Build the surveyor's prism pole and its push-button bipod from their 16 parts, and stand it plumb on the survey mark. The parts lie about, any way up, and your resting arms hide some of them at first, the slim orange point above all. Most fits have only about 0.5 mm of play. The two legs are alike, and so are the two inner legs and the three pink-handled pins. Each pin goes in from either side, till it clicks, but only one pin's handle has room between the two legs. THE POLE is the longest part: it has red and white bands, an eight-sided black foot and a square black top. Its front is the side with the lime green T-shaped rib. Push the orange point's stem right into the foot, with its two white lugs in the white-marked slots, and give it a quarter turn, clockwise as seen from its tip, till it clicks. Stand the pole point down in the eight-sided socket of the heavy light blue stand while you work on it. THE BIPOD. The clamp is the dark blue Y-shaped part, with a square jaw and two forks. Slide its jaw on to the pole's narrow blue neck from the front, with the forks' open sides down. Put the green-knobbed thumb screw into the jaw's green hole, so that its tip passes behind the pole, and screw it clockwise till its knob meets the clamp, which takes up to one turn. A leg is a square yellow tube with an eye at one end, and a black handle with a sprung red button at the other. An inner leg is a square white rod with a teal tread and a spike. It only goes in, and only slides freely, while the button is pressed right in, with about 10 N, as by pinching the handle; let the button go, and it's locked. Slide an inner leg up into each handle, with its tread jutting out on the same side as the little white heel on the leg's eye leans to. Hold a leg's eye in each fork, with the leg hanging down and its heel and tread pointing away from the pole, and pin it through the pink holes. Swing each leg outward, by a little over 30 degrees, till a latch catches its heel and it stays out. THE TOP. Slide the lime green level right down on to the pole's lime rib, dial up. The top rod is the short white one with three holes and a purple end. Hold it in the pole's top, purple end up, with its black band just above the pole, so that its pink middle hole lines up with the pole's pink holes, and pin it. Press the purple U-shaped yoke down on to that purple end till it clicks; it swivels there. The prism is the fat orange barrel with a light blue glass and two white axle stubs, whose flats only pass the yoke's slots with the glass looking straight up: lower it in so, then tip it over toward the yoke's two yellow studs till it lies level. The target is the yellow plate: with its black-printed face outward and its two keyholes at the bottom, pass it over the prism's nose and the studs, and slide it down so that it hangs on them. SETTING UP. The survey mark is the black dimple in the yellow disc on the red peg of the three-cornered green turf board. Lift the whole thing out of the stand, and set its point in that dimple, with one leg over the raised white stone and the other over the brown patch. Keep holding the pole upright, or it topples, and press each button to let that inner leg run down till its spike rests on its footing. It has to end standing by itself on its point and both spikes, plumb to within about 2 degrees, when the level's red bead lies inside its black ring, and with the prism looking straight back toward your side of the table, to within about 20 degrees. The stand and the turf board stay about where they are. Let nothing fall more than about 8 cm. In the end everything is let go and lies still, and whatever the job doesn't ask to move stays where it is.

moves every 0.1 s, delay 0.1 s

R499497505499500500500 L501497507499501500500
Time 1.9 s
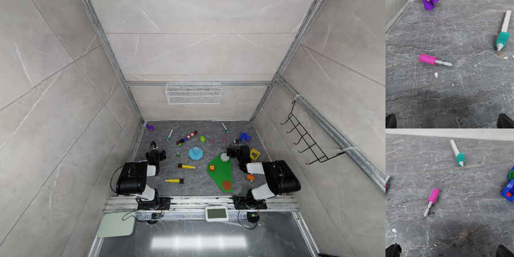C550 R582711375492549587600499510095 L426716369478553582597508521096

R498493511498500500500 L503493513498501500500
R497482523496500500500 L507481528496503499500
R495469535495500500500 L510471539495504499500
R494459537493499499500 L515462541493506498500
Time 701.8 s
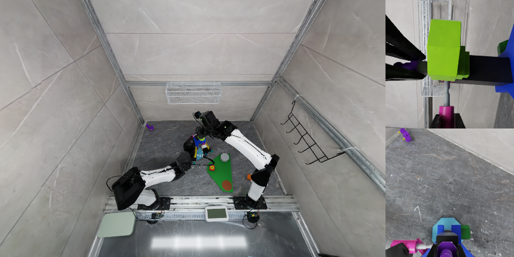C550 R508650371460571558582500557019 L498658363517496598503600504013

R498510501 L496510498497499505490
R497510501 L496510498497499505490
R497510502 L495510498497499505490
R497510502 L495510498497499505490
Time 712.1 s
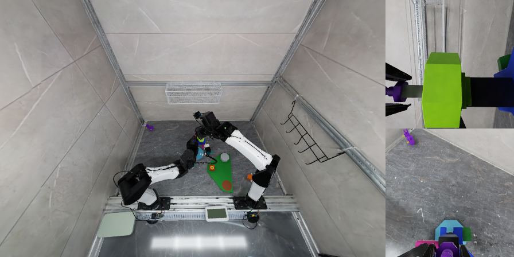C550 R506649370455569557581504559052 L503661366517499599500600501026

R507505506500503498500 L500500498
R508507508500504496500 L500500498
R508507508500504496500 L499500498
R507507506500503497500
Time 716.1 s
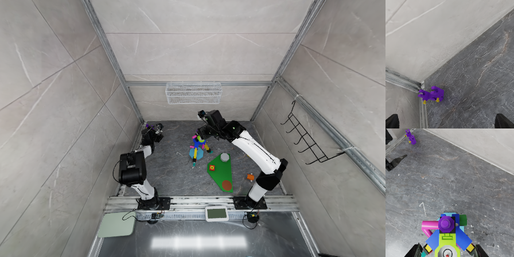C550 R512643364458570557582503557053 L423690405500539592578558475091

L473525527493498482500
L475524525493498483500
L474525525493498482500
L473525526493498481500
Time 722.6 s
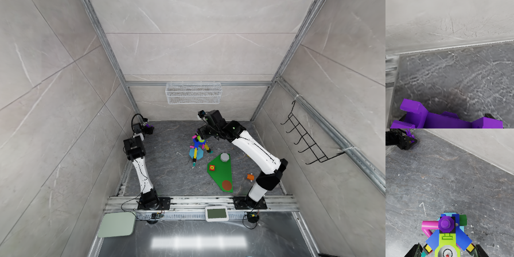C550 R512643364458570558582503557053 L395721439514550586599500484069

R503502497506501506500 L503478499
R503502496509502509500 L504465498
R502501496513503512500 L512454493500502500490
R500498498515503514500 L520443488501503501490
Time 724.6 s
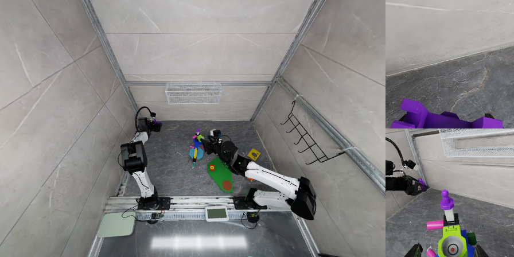C550 R518650355442514580581517556053 L427686419523548585596504471069

R503494498508502512500 L525468478501503501490
R504492498509503514500 L525469476501502501490
R505497496509503515500 L529469472500503501490
R503497497507502511500 L523473477
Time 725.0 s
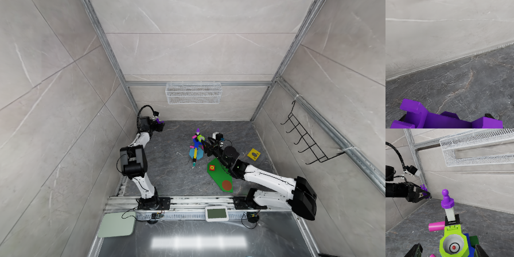C550 R519651354442502582580521556053 L435679415526547584595506468069

R503495498507502512500 L524471477500503500490
R503497498507502512500 L524473475499503500490
R503504497507502512500 L530472470498504499490
R501506498504501509500 L524476475499503499490
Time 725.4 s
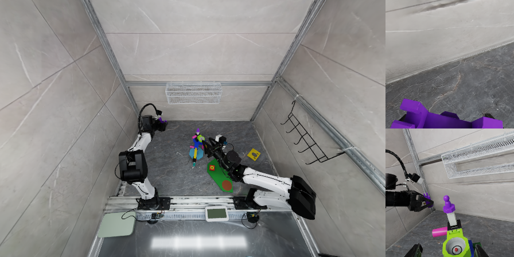C550 R520650352444490582578525557053 L443671410529546584593507464069

R502503498504501509500 L523475474498504499490
R503500497505501510500 L524477473495504499490
R503504496505501511500 L530475470494506499490
R502507498503501507500 L523473476497505499490
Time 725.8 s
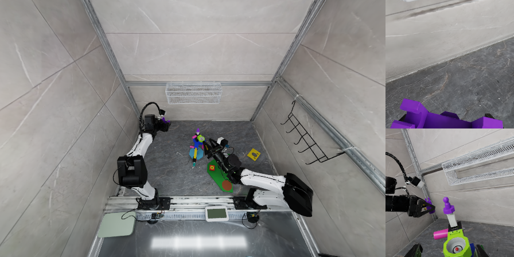C550 R521650351446481582577529557053 L451667404533549581591505459069

R502504499503501506500 L523465476498505499490
R502501499503501506500 L524463474497505498490
R501505499502501505500 L531461470496507498490
R500509500 L524468474498505498490
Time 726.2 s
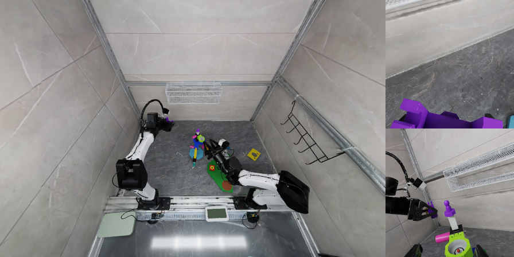C550 R522650350448474582575532558053 L459661400539551577589502454069

R500509500 L522469472497505498490
R500508501 L524470471496506499490
R499510501 L530465468495507499490
R498511502 L523470473497506499490
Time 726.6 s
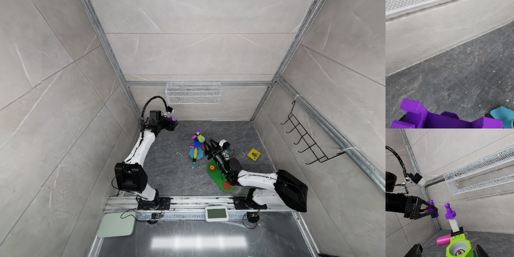C550 R522649350450471581574534558053 L469653394545554572585499447069

R498512502498500498500 L521472471496505499490
R498511502 L521473469494505499490
R499507501 L528467466494507499490
R500502500 L521473472496505499490
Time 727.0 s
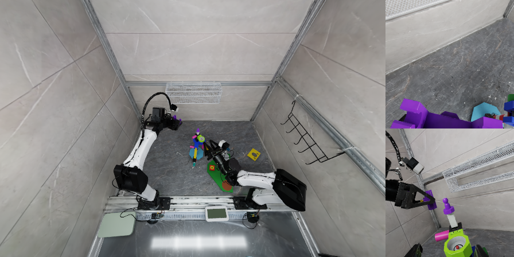C550 R522652350449473582575533557053 L477644388550555567581497442069

R500500500 L520480473494505500490
L521486472492505500490
L528479469492507500490
L520485476493505500490
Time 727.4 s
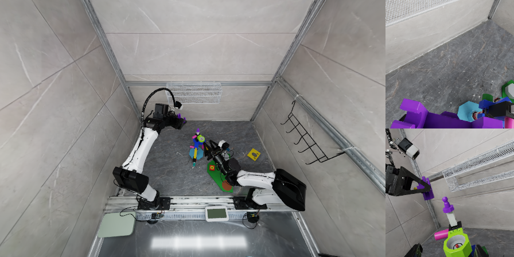C550 R522652350449473582575534558053 L485636382555556562577495437069

L521490477495504501490
L524495477496504502490
L532492476498505502490
L532490479502505501490
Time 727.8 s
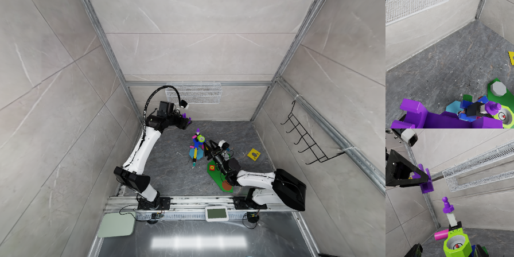C550 R522652350449473582575534557053 L495633376559557557573494432069

L526491484505503500490
L521494489506501500490
L517493492507501499490
L512489493507500498490
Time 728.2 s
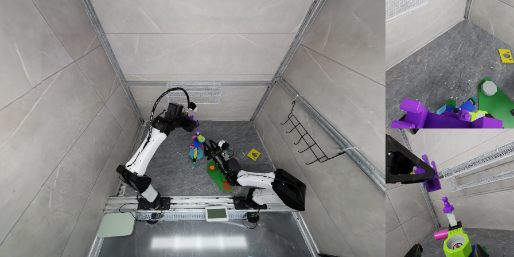C550 R522652350449473582575533557053 L505634373561557555569496428069

L507488494508500498490
L505489494507500497490
L504490493507500497490
L504488492507500497490
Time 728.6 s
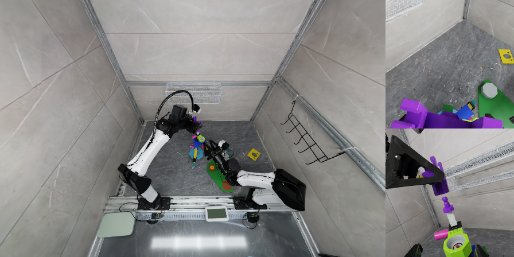C550 R522652350449473582575533557053 L508636373561556556569498427069

L502485492507500497490
L500486492506500497490
L497489493506499497490
L497489493505499497490
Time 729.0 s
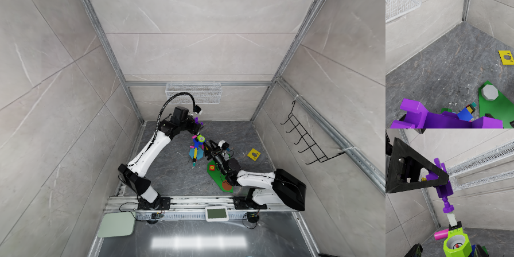C550 R522652350449473582575533557053 L509637373562554558569499427069

L497489492504500498490
L497489493503500498490
L497489493503500499490
L497489493503500499490
L497489492
L497490493
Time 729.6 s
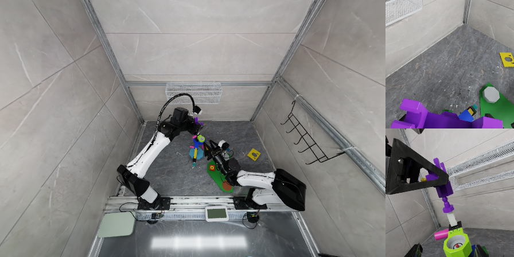C550 R522652350449473582575533557053 L509636372562552559569500428069

L497491494
L498495497
hold
L501503501
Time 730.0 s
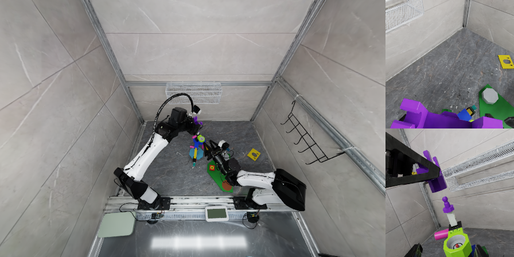C550 R522652350449473582575533557053 L508633370562550560569501428069

L501503502
L501502501
L501502501
L501502501
L501502502
L501502502
L501502501
L501501501
L501501501
L501502501
L501502501
L501501501
L501502501
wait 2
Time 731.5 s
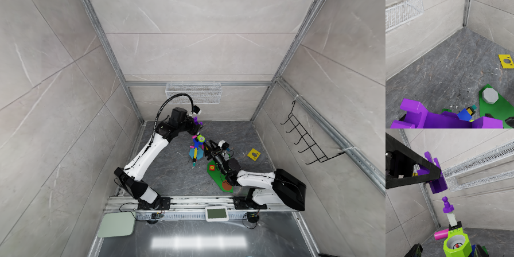C550 R522652350449473582575533557053 L508634371562550560569501428069

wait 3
L500500499500499500490
L500501499500497500490
L500502499500495500490
L499502500500493500490
L498500500501492499490
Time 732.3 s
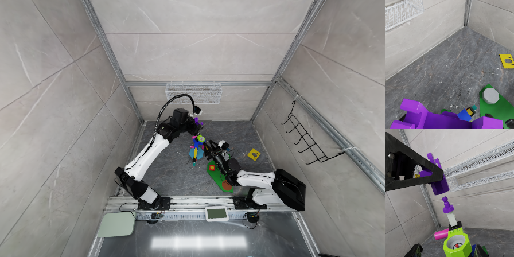C550 R522652350449473582575533557053 L510635370560551561571502429069

L496498500501492499490
L496497500502491499490
L494494499502491498490
L494493499502491498490
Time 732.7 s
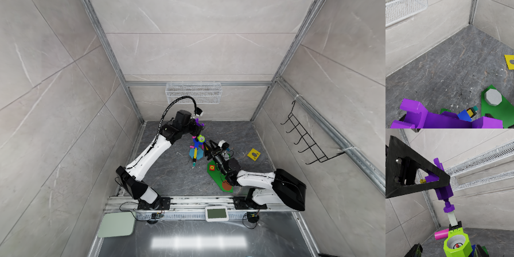C550 R522652350449473582575533557053 L511638371556552565575502434069

L493492498502491498490
L494491497502491498490
L494491497502493498490
L494490497503494498490
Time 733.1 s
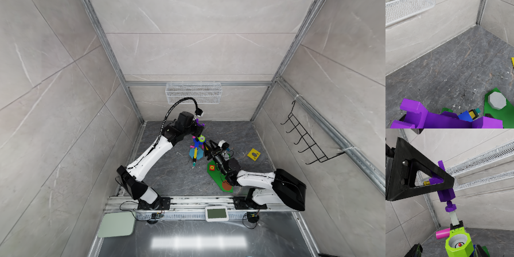C550 R522652350449473582575533557053 L511638371551552568579503439069

L494490496503496497490
L494490496502497497490
L494488496502498497490
L494487496502498497490
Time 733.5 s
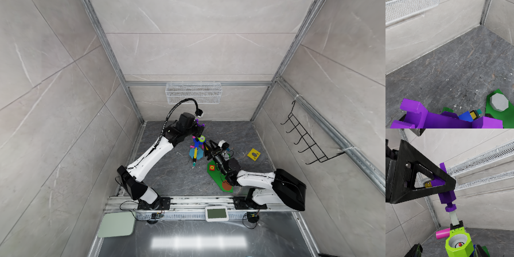C550 R522652350449473582575533557053 L510639371549552570581503441069

L495488496502499498490
L496490497
L498496499
hold
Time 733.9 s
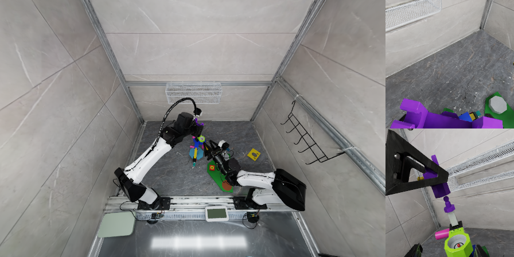C550 R522652350449473582575533557053 L509636370550549572581502442069

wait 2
L501501501
L501501502
L502501502500499502490
L503501503
L503502502
L503507502
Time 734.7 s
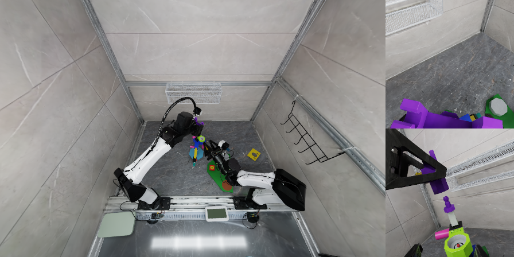C550 R522652350449473582575533557053 L509633370549547573582503443069

L503510502498500503490
L503510502498500502490
L503511502497500502490
L503509501498501502490
